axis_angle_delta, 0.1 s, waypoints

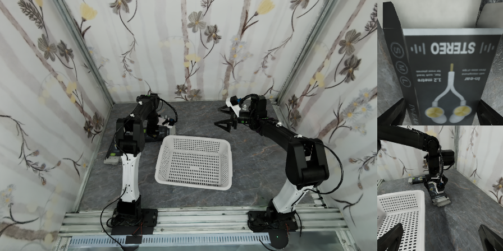R 406 -78 233, 22 95 -20, 97 -24 -8, 95. L 450 267 44, -3 0 -100, -100 -8 3, 89. Camera -155 44 883, 61 3 -79, 2 -100 -2

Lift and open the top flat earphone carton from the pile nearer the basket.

right position: 0.4 1.4 -0.5; rotation: 0.82 0.03 0.57 5.1
left position: 1.4 -1.4 3.4; rotation: -0.93 -0.32 0.20 14.3; gripper: 8.7
